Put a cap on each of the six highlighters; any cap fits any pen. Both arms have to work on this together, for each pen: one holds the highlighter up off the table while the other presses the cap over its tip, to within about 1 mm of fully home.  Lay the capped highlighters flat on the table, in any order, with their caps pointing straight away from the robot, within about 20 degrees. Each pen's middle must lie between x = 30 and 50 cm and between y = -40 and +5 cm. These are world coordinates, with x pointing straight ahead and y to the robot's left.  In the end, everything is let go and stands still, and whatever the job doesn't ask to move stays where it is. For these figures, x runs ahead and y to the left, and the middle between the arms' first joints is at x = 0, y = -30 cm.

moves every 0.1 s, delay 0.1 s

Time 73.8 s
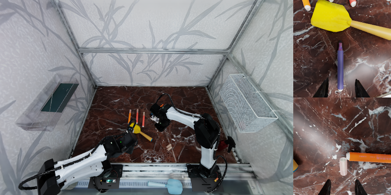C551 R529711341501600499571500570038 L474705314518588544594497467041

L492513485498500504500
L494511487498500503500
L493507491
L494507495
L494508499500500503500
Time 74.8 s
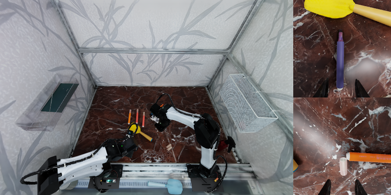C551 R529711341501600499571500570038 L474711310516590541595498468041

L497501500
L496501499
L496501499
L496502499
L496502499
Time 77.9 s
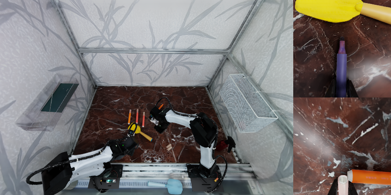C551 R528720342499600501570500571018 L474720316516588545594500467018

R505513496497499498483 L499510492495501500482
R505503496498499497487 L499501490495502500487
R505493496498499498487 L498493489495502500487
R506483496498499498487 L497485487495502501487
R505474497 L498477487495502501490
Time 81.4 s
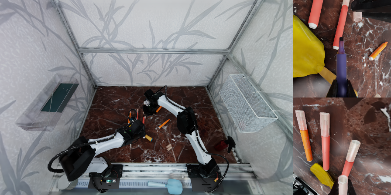C551 R497710369455589488588546515014 L496710338538577551585449515014

R492474502503500507490 L518480509504501490490
R492474502503500507490 L518481508504501491490
R493476502503500507490 L516483507503502492490
R495482501502500505490 L511488504502502494490
R497492501 L506495502501501497490
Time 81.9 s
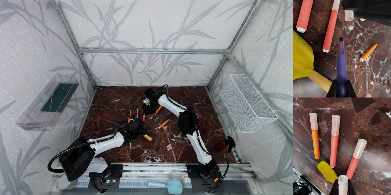C551 R495705370451586490585550515014 L500706341543573554581443513014

R499502500 L502499500
R501507500
R501507500
R501506500
R501506500
R501506500
R501506500
R501506500
R501506500
R501506500
R501506500
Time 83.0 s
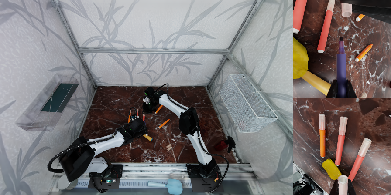C551 R494702370449585491584552516014 L501705341545571554580441512014

R501505500
R501502500
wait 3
R500500496
R499501493
R499501490
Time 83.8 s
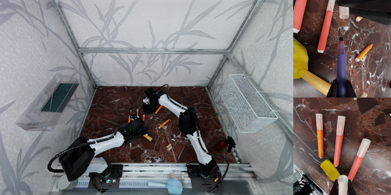C551 R495705369450586489585551515014 L501705341545571554580441512014

R497495490
R495488493503499502490
R495481495505500503490
R497477495506500504490
R498477496506500503490
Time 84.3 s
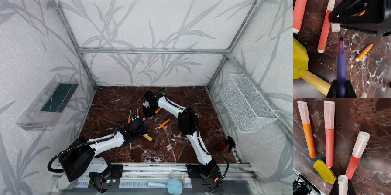C551 R495710365452587486586549513014 L501705341545571554580441512014

R497476499506500504490
R495477502506500504490
R497480502505500503490
R497480501505500502490
R497480501505500502490
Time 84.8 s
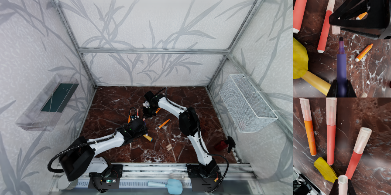C551 R495709364451586487585550514014 L501705341545571554580441512014

R498482501504500502490
R498487501503500502490
R500496501
R501503500
R502505500
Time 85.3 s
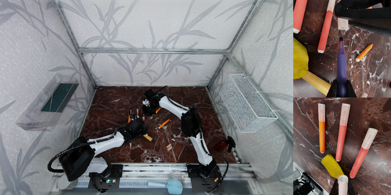C551 R494703365449585490584552516014 L501705341545571554580441512014

R501504500
R500503501
R500503501
R500503500
R500503501
R500503501
R500503501
R500503500
R500502501
R500503500
R500503500
R500502500
R500502501
R500502500
R500503501
R500503501
R500502501
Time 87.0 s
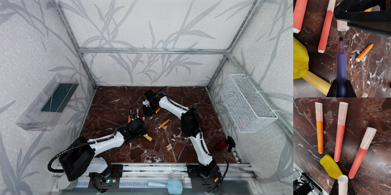C551 R494704364450586490584551516014 L501705341545572554580441512014

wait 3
R499500500
R499499499
R499499498
R500500497
R501500496
R501500494
R502499491
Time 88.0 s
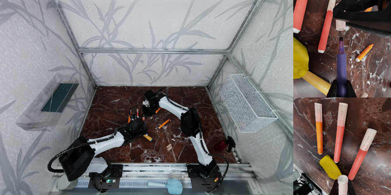C551 R494705365449586490584552516014 L501705341545572554580441512014

R502497489
R502494488
R501488486
R499482488503500502490
R498478490504500503490
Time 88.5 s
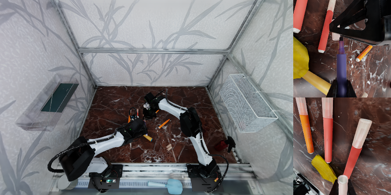C551 R496710361452587487586550514014 L501705341545572554580441512014

R498478490504500503490
R499481490503500502490
R499483490
R499484491
R499484491
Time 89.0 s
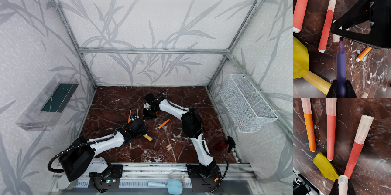C551 R496709360451587490586550514014 L501705341544572553580441513014

R499484491
R499484491
R498484491
R496486491500498503490
R494488492499498503490
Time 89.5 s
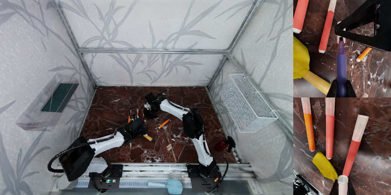C551 R497707359453588491586548514014 L500705342543571555580442513014

R494491496500498504490 L502500497
R493492497499498504490 L502501497
R493492497499498504490 L502501497
R494492497499498504490 L502501497
R494492498499498504490 L502501497
R494492498499498504490 L502501497
R493492504499498504490 L501501498
R492492510499498504490 L501501498
R491493511499499504490 L501501498
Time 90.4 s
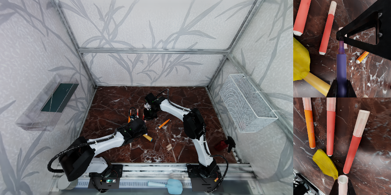C551 R498705359453588491587547515014 L501703342544570557579440512014

R489498513499499504490 L500506495497502501490
R488504512499499504490 L499512492495502503490
R488506513499499504490 L499513491494502503490
R488506515499499504490 L499513490494503503490
R489506518500499504490 L499513489494503503490
